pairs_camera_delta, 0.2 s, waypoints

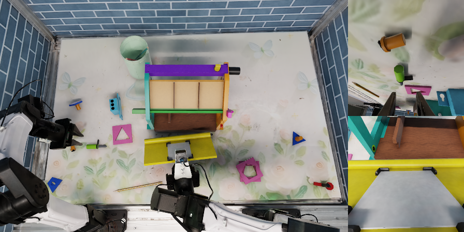R 22 158 762, -8 -55 83, 99 -11 3, 14. L -351 87 816, 41 33 85, 1 -94 35, 28. Camera 868, -2 -26 -97

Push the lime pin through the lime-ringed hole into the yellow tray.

R: position x=+4 y=-1 z=+0 rotation rx=+0.4 ry=+1.4 rz=+0.2 grip=-14 | L: position x=+0 y=+12 z=+6 rotation rx=-2.9 ry=-1.4 rz=+0.5 grip=-1
